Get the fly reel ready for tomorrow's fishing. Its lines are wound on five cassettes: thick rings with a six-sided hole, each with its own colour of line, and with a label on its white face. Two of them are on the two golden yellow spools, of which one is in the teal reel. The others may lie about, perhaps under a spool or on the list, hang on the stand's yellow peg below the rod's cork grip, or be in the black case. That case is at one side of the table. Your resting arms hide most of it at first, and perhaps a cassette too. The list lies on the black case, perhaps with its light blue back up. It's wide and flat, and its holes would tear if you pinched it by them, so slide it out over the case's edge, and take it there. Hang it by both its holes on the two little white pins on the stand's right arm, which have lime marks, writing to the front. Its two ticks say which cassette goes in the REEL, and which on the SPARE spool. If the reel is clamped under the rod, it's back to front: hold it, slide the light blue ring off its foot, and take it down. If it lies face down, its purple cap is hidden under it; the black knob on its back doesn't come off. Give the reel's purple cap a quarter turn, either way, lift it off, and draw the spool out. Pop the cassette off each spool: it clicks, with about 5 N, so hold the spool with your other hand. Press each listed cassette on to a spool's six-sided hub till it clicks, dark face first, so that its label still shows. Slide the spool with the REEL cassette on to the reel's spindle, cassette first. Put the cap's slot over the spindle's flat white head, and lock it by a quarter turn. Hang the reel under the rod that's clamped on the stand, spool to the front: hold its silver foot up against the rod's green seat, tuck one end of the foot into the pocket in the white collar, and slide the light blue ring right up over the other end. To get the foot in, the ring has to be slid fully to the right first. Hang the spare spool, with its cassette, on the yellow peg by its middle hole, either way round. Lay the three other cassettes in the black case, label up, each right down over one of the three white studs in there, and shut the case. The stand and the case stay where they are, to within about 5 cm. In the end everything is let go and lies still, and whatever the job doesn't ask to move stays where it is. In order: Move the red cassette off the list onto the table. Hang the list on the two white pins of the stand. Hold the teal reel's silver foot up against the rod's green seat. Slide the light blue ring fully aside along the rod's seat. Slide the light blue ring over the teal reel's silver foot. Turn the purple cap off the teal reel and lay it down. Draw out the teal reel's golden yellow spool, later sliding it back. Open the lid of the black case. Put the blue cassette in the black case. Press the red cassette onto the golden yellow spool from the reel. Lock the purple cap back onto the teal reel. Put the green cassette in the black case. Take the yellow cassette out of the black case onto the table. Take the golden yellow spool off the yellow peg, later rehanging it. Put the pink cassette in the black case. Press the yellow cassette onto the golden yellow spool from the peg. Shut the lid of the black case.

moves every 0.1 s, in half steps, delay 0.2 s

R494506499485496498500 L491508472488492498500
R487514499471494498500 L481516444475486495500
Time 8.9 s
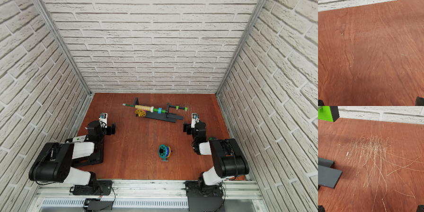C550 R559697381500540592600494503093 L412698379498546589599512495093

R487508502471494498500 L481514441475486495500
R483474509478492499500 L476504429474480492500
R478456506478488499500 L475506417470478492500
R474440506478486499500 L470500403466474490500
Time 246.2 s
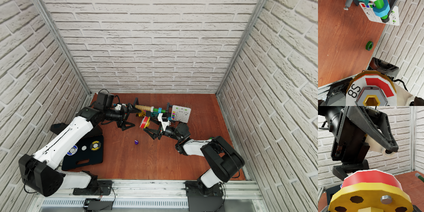C550 R485655352407484532530514595076 L470653356579558522545422543090

R534494496496554491500 L443578484474480545500
R538500501494558490500 L444580485476478546500
R540508506492560489500 L445580483476476546500
R542514507492562486500 L444582482473474547500
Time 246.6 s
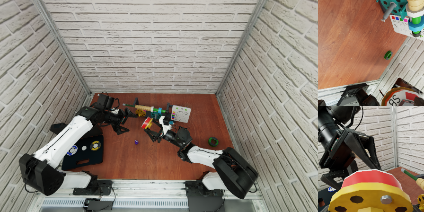C550 R488652348415486550548515586076 L463663353563575521555438556090

R542518510493564487500 L444588477471474548500
R542518510492564489500 L441594474468474549500
R541526514494564490500 L439596470468472549500
R542528515493562492500 L437594469470472550500
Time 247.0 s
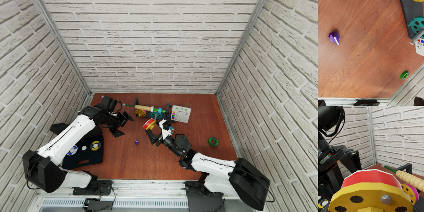C550 R491654346430492571569515571076 L456672353544588519559455567090

R538532519495562493500 L438590467470472550500
R530540519495562493500 L437588469469472551500
R522546522496560495500 L438588467469474551500
R519538522498560499500 L437586465470474550500
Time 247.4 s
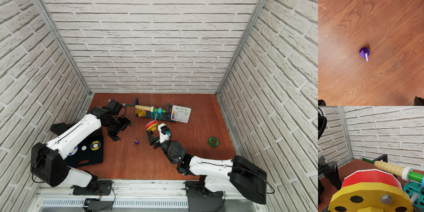C550 R494661347450501587586511549076 L449684350523597512557477579090

R513530526500560504500 L451562465477482537500
R505526528502558508500 L462536469484488525500
R499534530501556510500 L475516475488492516500
R499548527501554507500 L480512475490496513500
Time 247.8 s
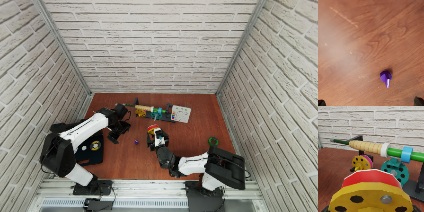C550 R494674350475507597597503525076 L444693349506600504552493585090

R501532519501542510500 L482512476490498510500
R497536517501540507500 L484512475490498510500
R495540518502540505500 L485512478491498508500
R490536513501534503500 L489508482493498505500
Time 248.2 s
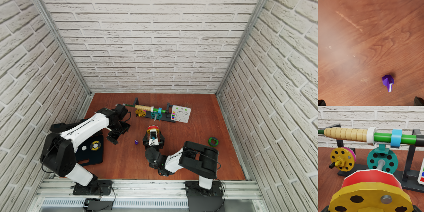C550 R494683354497508600600501503076 L443694348503600503551495586090

R495544518498528499500 L494506490
R502538522497526496500 L497502496
R499536527499524497500
R499532522498520495500
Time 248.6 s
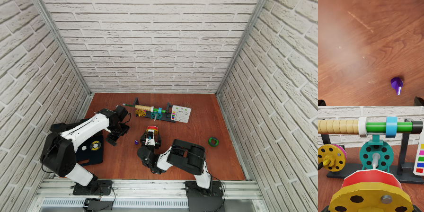C550 R491689357510508599599503489076 L442695346501600500551499586090

R511522522498516495500
R513512521498512495500
R513506521499508497500
R509506521499506497500
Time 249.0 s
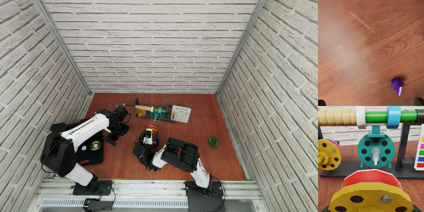C550 R490692360517509598599502483076 L442695346501600500551500586090

R504508521
R500508521
R497506521
R496502516
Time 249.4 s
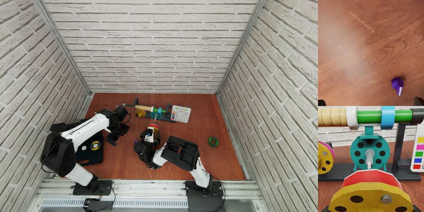C550 R493693363520509598598502480076 L442695346501600500551500586090

R492500509
R493500505
R493500505
R493502505
